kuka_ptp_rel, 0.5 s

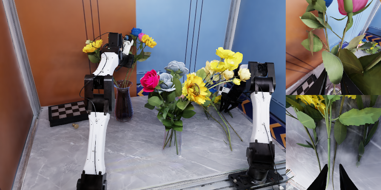R joints -22 132 108 -68 -20 -17, 429 -421 46, 12 32 -94, -8 -94 -33, 29. L joints -18 131 138 -33 16 13, 596 68 309, 74 -52 -42, -60 -79 -9, 29. Camera -512 271 721, 85 -21 -48, -24 -97 0

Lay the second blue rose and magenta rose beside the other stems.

R: PTP_REL {A1 -0.45, A2 -0.13, A3 3.56, A4 -3.90, A5 -0.18, A6 -0.78}
R: GRIP(29.8)
L: PTP_REL {A1 0.01, A2 2.06, A3 1.77, A4 0.75, A5 0.66, A6 -0.35}
L: GRIP(30.1)
